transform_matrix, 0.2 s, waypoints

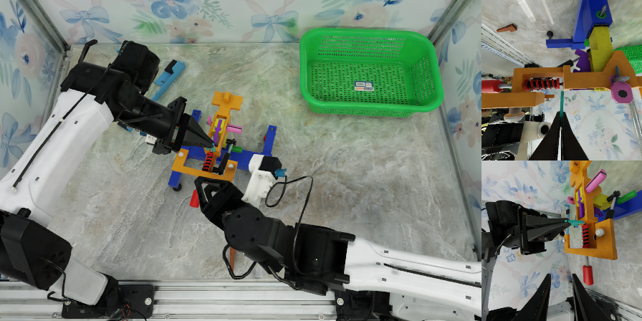R 188 68 276, 68 63 -36, -13 -38 -91, 31. L 285 74 257, -13 -79 -60, 97 -23 9, 3. Camera -2 0 844, 39 1 -92, 0 -100 -1
right matrix: 0.719 -0.127 0.683 0.188 -0.671 -0.384 0.635 0.068 0.182 -0.914 -0.362 0.276; gripper: 0.031
left matrix: 0.208 0.969 -0.130 0.285 0.573 -0.229 -0.787 0.074 -0.793 0.089 -0.603 0.257; gripper: 0.003

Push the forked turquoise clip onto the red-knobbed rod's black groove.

left matrix: 0.214 0.968 -0.130 0.286 0.569 -0.231 -0.789 0.074 -0.794 0.095 -0.600 0.249; gripper: 0.000
